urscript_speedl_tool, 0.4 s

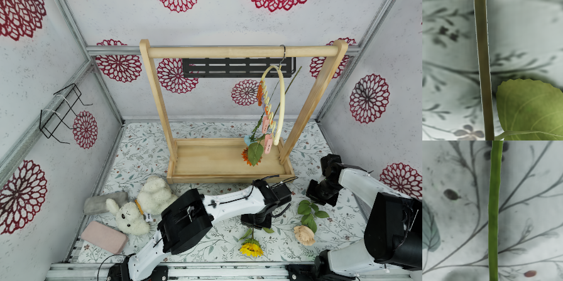R 424 766 319, 4 100 6, 84 0 -55, 3. L 161 764 223, 4 100 -5, 96 -5 -26, 4. Camera 798, 0 77 64, 100 0 0

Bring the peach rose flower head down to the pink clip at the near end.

speedl(in_tool([0.020, -0.072, -0.102, 0.27, 0.53, -0.10]), a=5) # right
rq_move(254) # right
speedl(in_tool([-0.018, -0.171, -0.175, 0.05, 0.22, -0.35]), a=5) # left
rq_move(255) # left
